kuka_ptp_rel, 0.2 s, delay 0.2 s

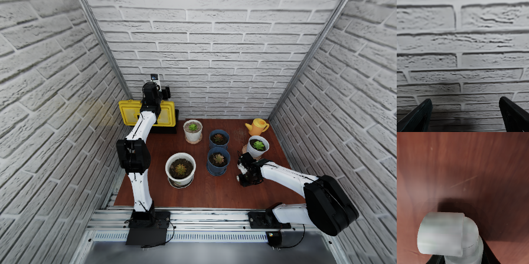R joints 23 82 37 -45 -1 10, 186 -224 17, 0 1 -100, 23 -97 -1, 36. L joints -1 123 117 4 0 0, 659 295 372, 100 -1 -4, -1 -100 0, 77. Camera -52 65 802, 63 -1 -78, 0 -100 1

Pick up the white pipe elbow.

R: PTP_REL {A1 0.05, A2 -5.70, A3 -1.75, A4 0.17, A5 -0.09, A6 0.07}
R: GRIP(0.0)
L: PTP_REL {A1 -0.01, A2 -2.71, A3 -3.22, A4 0.32, A5 -0.03, A6 -0.04}
L: GRIP(77.5)
